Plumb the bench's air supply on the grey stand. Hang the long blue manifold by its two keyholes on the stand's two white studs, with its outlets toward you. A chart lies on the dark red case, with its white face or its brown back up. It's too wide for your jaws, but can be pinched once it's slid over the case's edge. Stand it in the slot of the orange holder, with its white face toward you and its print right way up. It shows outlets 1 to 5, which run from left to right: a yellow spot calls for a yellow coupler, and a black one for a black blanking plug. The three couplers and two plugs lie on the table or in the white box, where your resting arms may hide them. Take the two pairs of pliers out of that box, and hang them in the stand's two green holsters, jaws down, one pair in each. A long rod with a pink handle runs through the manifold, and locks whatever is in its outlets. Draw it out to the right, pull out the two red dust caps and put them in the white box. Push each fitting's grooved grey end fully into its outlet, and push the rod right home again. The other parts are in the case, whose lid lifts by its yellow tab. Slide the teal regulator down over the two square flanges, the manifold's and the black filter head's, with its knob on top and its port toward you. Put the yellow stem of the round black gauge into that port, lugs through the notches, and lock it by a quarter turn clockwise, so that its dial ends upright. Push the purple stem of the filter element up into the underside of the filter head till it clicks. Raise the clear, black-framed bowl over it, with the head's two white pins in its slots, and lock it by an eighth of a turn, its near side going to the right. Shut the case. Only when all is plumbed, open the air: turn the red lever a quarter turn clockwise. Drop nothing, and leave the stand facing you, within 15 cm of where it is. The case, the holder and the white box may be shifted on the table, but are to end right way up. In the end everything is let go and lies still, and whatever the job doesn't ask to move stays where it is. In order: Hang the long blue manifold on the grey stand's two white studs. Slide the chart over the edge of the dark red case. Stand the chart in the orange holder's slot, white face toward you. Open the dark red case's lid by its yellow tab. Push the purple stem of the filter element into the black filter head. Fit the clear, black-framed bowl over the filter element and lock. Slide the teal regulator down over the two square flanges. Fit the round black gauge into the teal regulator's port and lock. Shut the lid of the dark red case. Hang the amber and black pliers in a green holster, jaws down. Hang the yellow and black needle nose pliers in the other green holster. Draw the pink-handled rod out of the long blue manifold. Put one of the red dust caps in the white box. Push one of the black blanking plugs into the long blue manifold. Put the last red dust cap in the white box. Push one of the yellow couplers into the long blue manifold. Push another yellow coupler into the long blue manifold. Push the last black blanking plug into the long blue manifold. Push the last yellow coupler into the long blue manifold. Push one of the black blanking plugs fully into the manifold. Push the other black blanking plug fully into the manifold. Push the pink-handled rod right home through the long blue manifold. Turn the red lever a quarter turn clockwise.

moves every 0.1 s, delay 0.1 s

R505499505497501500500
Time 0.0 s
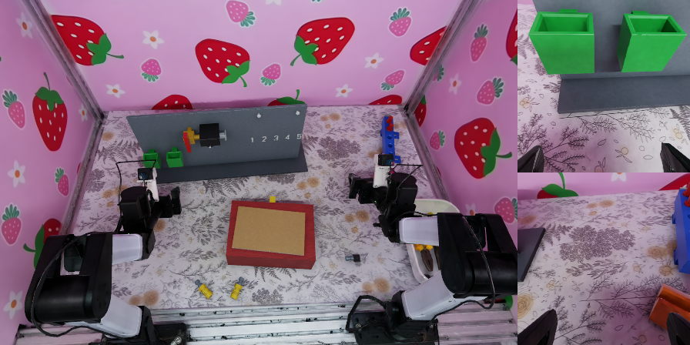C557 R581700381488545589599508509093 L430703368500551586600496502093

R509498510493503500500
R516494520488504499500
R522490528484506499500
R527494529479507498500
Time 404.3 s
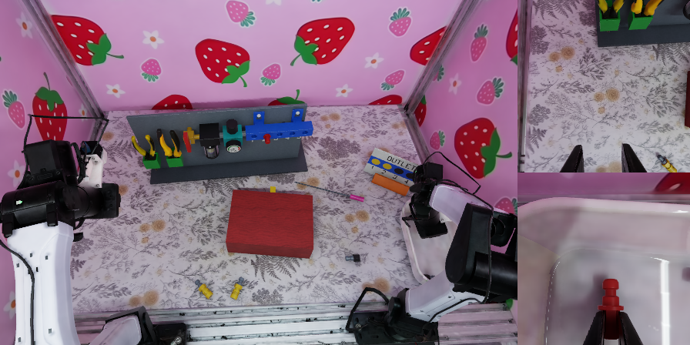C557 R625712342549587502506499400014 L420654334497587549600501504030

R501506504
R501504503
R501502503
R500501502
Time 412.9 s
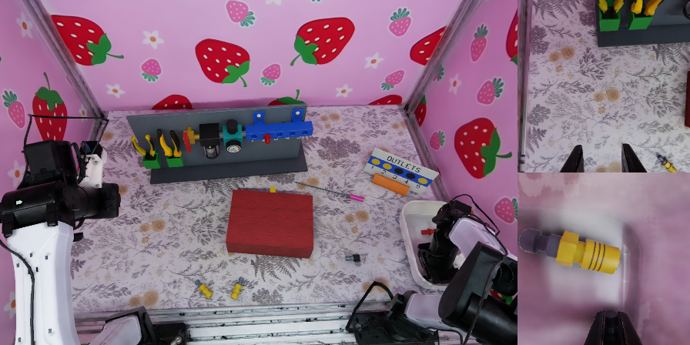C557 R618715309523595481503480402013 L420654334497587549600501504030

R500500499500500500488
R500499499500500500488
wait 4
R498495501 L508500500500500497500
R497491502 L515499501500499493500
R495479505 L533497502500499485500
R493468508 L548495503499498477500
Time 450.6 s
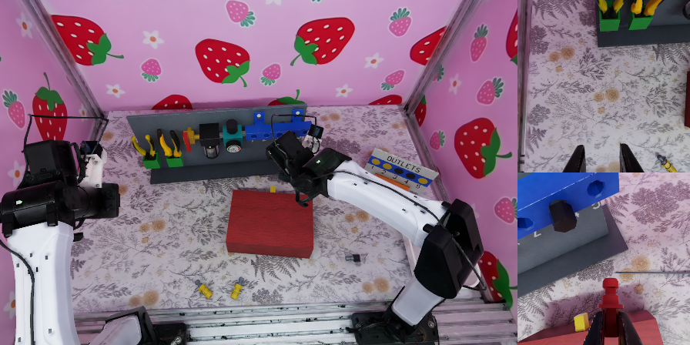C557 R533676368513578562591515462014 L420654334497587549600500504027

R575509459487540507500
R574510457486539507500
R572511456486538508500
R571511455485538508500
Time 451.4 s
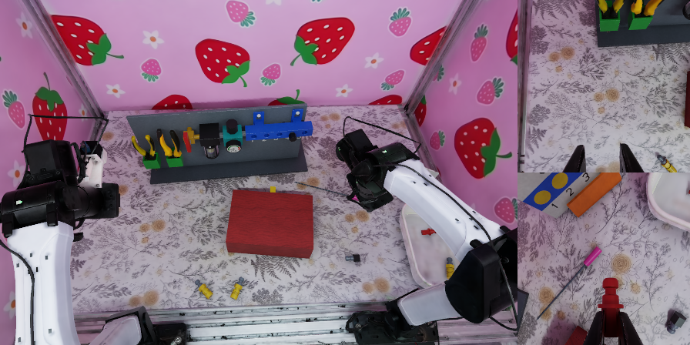C557 R578682350531592523532513406014 L420654334497587549600500504027

R560510452486524507500
R559510453488519506500
R557509454490511505500
R555510456491504503500
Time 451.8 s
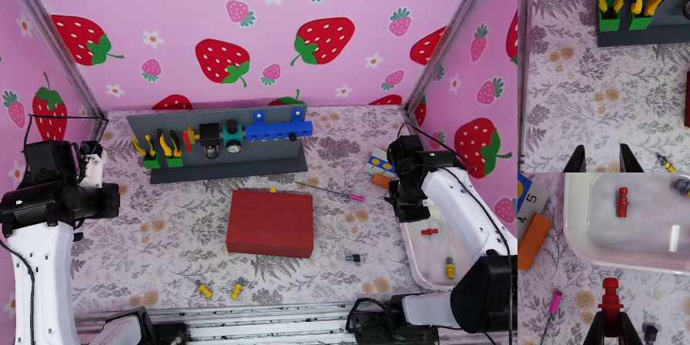C557 R600685339529595507503506400014 L420654334497587549600500504027

R544515465493498502500
R533521475495494501500
R517521487497492501500
R506517494498493501500
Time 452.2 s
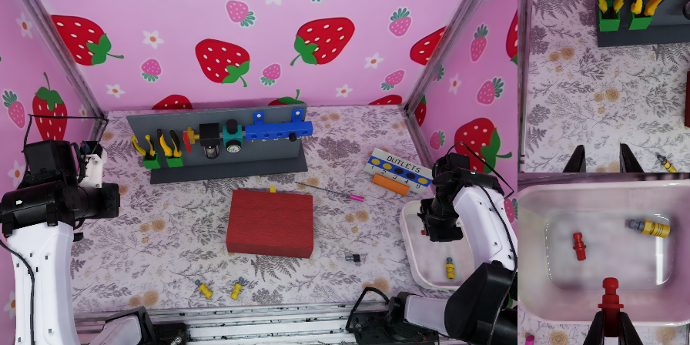C557 R614691329528596500499500400014 L420654334497587549600500504027

R501508499500494501500
R500503499500496500500
R499501497
R498500495
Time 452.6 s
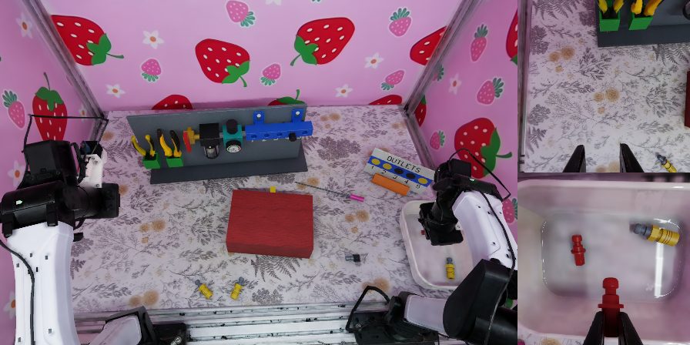C557 R614693330528596503503502400014 L420654334497587549600500504027

R498500494
R498500493497499501500
R499500493497499501500
R498500493497499501500
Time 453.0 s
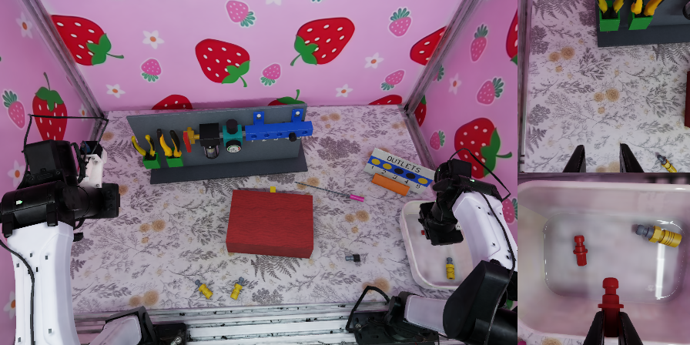C557 R614693330528596504504503400014 L420654334497587549600500504027

R498500495
R499500496
R499500498
hold
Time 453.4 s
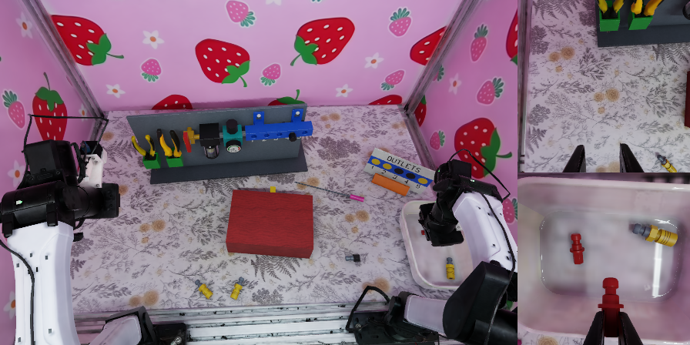C557 R614693329527596502505501400014 L420654334497587549600500504027

hold
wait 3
R500504501
R500509501
R500521499
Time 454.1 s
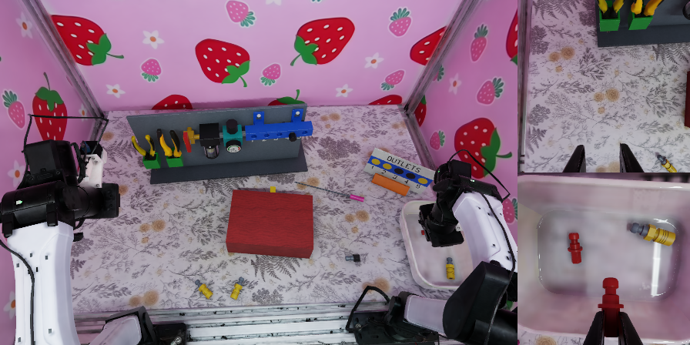C557 R614694328527596501505500400014 L420654334497587549600500504027

R501530499
R502524502
R503522506
R505519508503500500500
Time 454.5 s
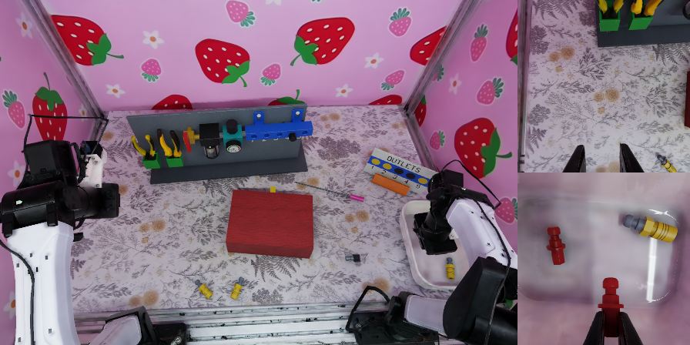C557 R613701326526596500505498400014 L420654334497587549600500504027

R504522505
R503520504
R503514505
R503511506
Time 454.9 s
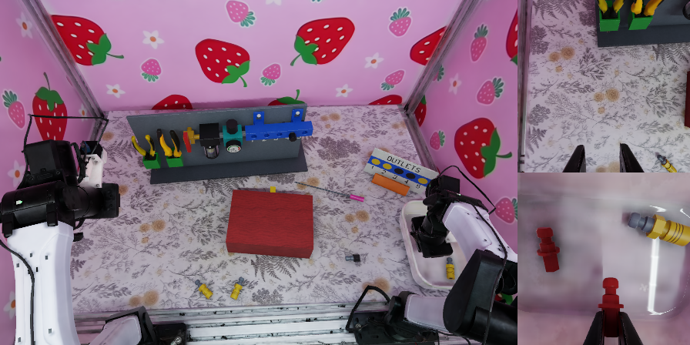C557 R613707326525597500505498400014 L420654334497587549600500504027

R503511506
R502513504
R502513503
R502511503
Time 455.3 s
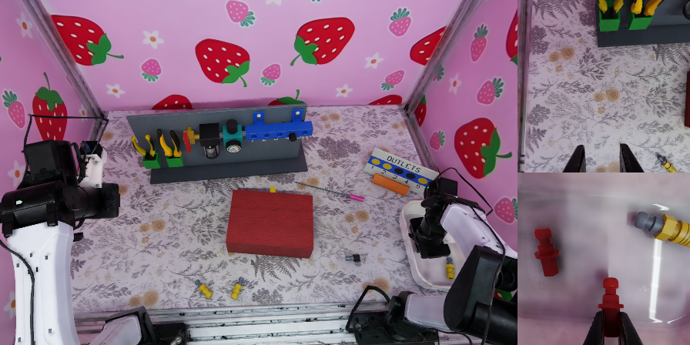C557 R613709327526597500505499400014 L420654334497587549600500504027

R502510503
R502507503
R502506503
R502504502
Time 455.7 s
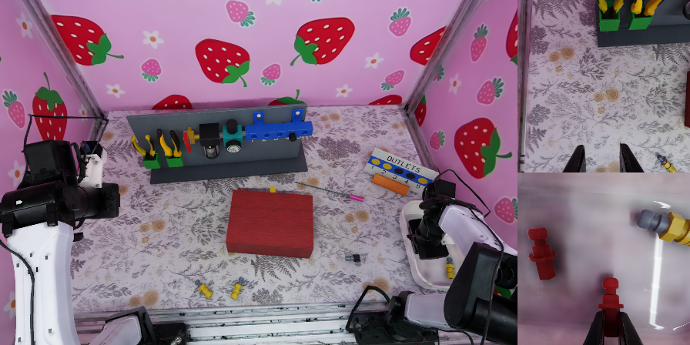C557 R614711327526597501505500400014 L420654334497587549600500504027

R502504502
R501504501
R501504501
R501503501
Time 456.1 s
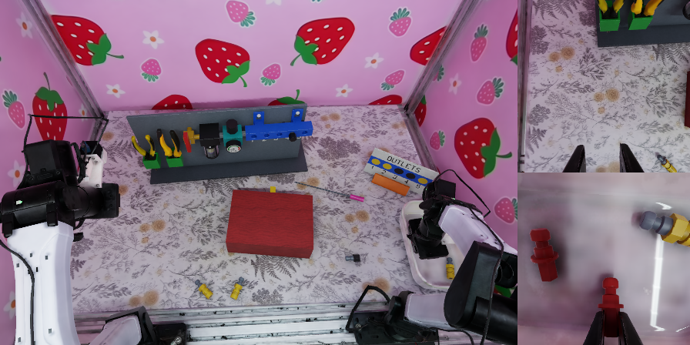C557 R614711327526597501505500400014 L420654334497587549600500504027

R501502501
hold
hold
R500501501500500500515
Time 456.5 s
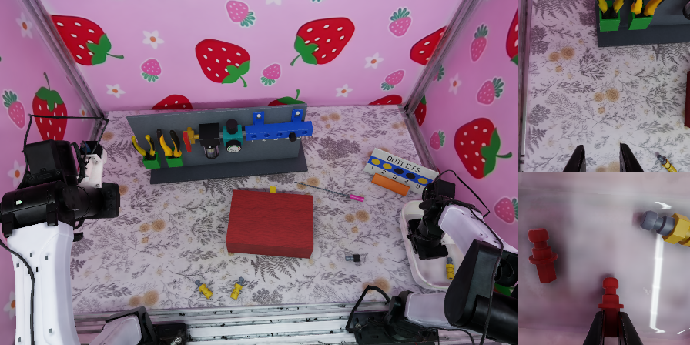C557 R614712327526597501505500400014 L420654334497587549600500504027

R500501500500500500515
R500500500500500500510
hold
hold
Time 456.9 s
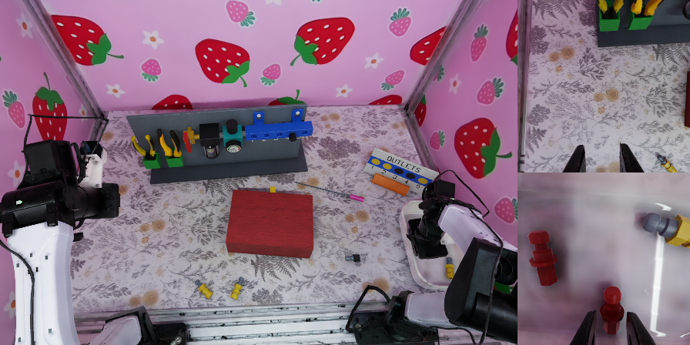C557 R614712328526597501505500400027 L420654334497587549600500504027

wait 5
R500495500
R500490500
R500478500
R501467502
R502457504
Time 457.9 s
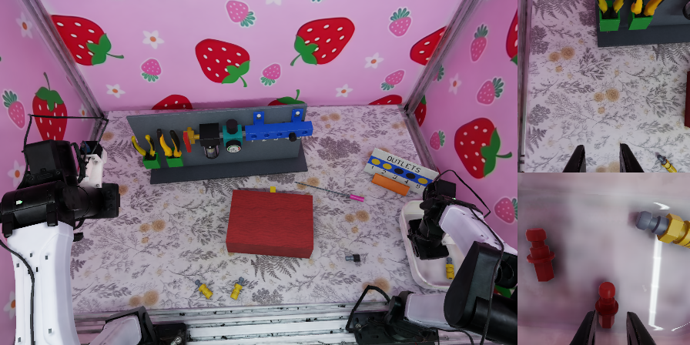C557 R614708327526597501505500400027 L420654334497587549600500504027

R501454502
R501456495498494500500
R501458489495487499500
R504472483492476498500
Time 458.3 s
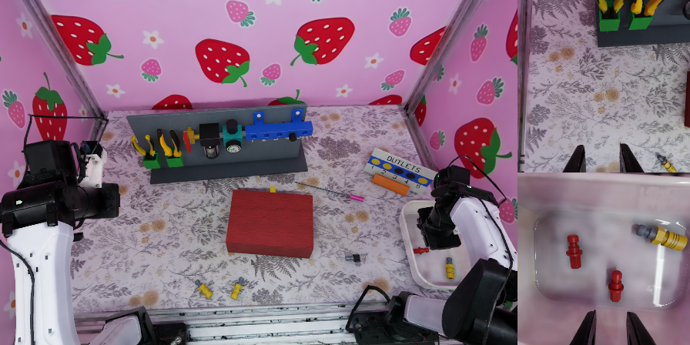C557 R615696329527596504507502400027 L420654334497587549600500504027

R506485481490466497500
R508496480489460496500
R509503480489456495500
R509505482489454495500
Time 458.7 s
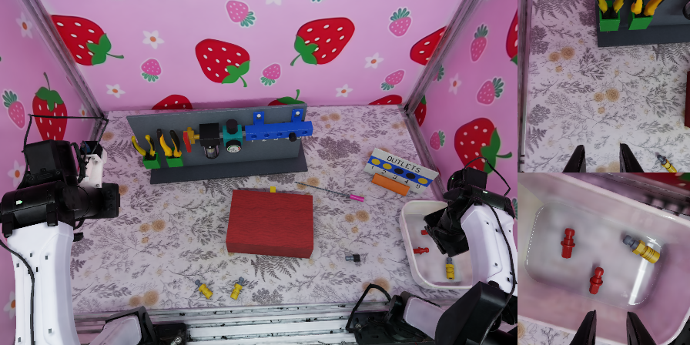C557 R617691323528596505535494407027 L420654334497587549600500504027

R511505486490452495500
R512504490492451494500
R513504490493451494500
R514506487493452495507
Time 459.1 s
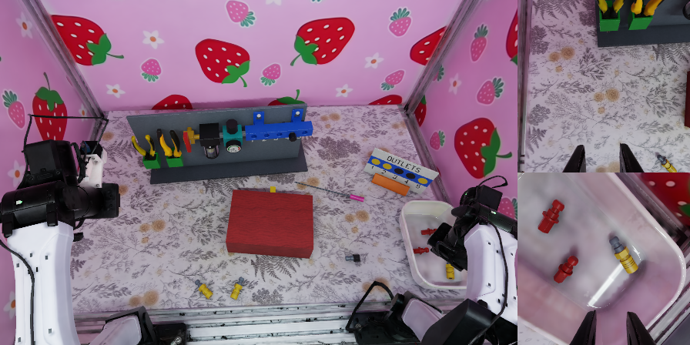C557 R620694314529595506573482434027 L420654334497587549600500504027

R516506486493453495507
R517515491495460496507
R518523498497467496500
R514522507500477497500
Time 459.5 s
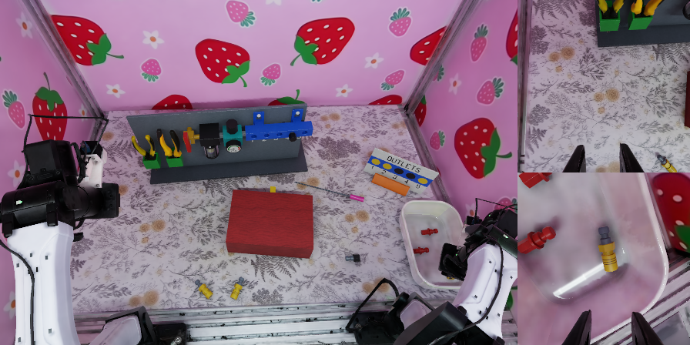C557 R624699306528596508590476465037 L420654334497587549600500504027

R513516512502485497500
R511506514504491496500
R509501512505495497500
R506500510504497498500
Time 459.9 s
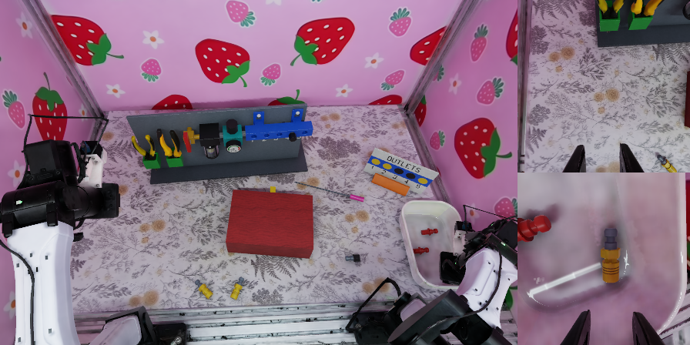C557 R626703307529595510594475476037 L420654334497587549600500504027

R505500508503498499500
R504500507503499499500
R503500507503499499500
R502500505
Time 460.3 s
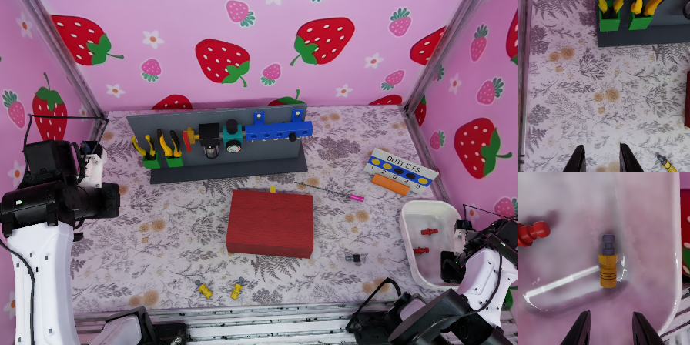C557 R627703309529595512594474476037 L420654334497587549600500504027

R501500504
hold
hold
hold
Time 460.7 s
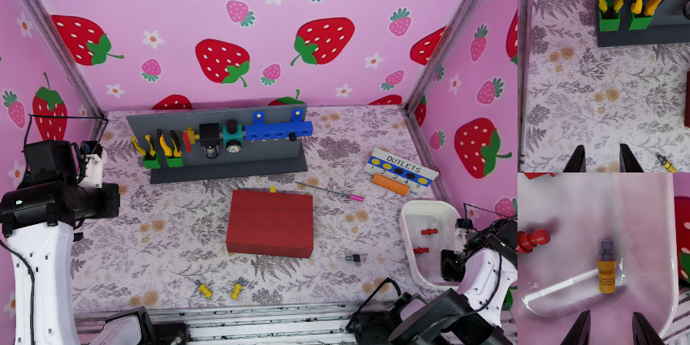C557 R628703309530594514594474476037 L420654334497587549600500504027

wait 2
R502509501
R504517503
R504516503
R506514505
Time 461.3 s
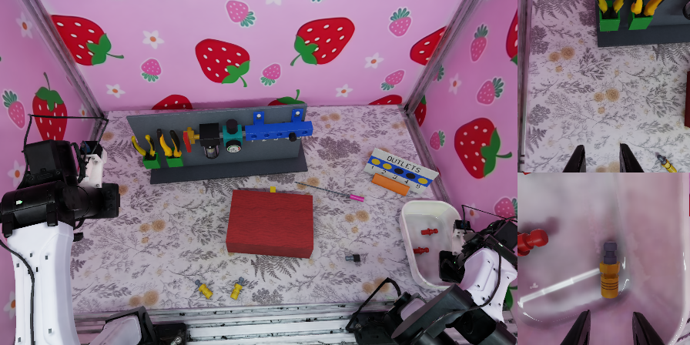C557 R627707309528595512594476477037 L420654334497587549600500504027

R509510506
R508511505
R506509504
R506506504
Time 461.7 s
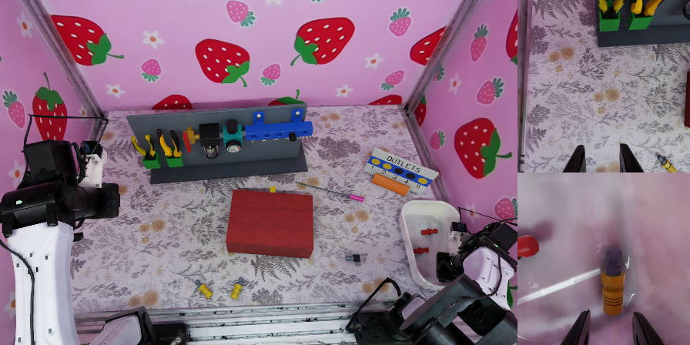C557 R629711310528595513594475476037 L420654334497587549600500504027

R506506504
R506507503
R505508502
R505507502
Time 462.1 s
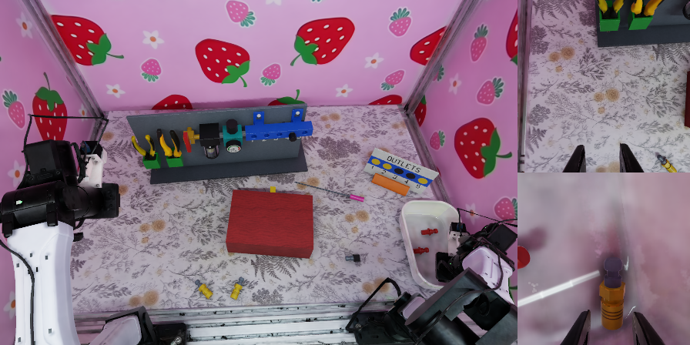C557 R630713311529595514594475476037 L420654334497587549600501504027

R503505501
R502503500
hold
hold
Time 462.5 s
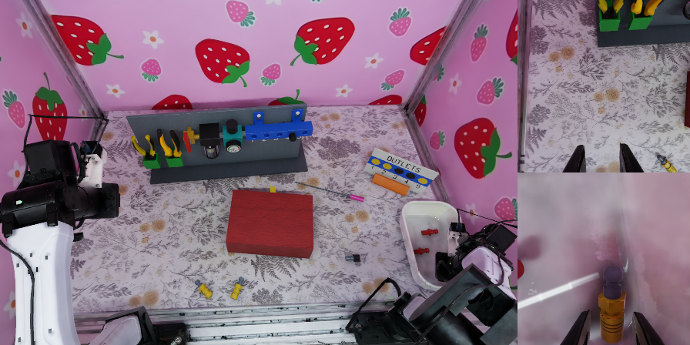C557 R631714312530594514594474476037 L420654334497587549600501504027

hold
hold
hold
R500500499499500501463
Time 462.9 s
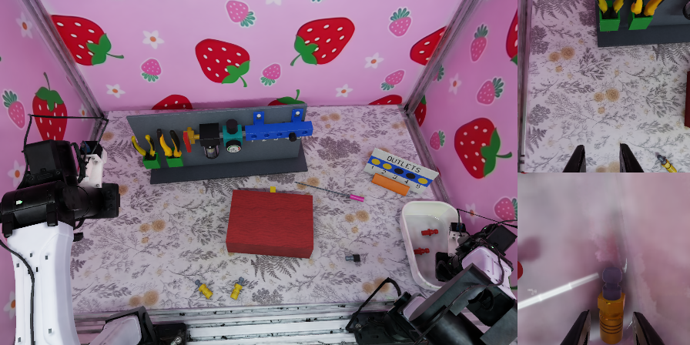C557 R631714312530594514594474476037 L420654334497587549600501504027

R500500499499500501463
R500500499499500500483
R500500499499500500483
R500500499499500500483
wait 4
R499495500
R499490500
R499477500
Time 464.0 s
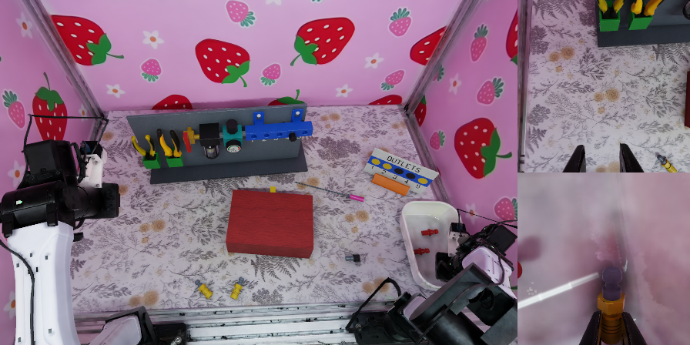C557 R631714312529595514594474476018 L420654334497587549600501504027

R501464501
R494452509502499502490
R483449514503498506490
R468462518502497512490
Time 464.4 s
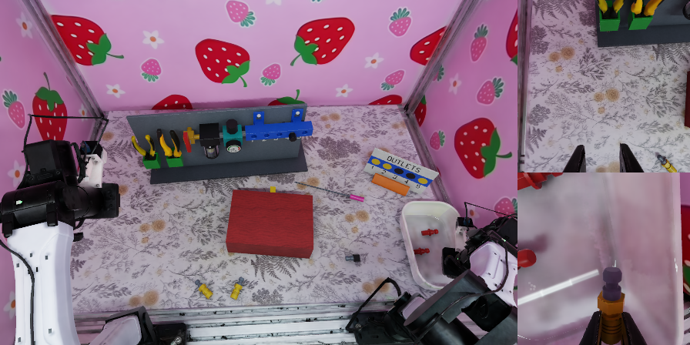C557 R631702314528595514594475478018 L420654334497587549600501504027

R457475520502497516490
R452485520502497519490
R463490514501500516490
R465489516502501515490
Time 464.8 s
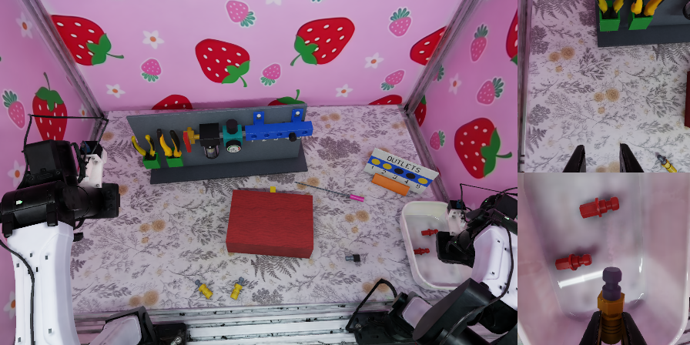C557 R621697319516598515598487484018 L420654334497587549600501504027

R464486520503500515490
R459484525504498517490
R468486520504500514490
R467486520504500515490
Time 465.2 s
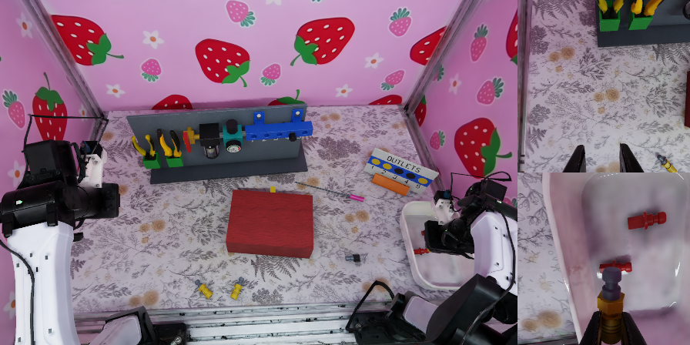C557 R610694326500599515599502488018 L420654334497587549600501504027

R464485521503500516490
R458483526504498518490
R467485521504499514490
R466485520503500515490
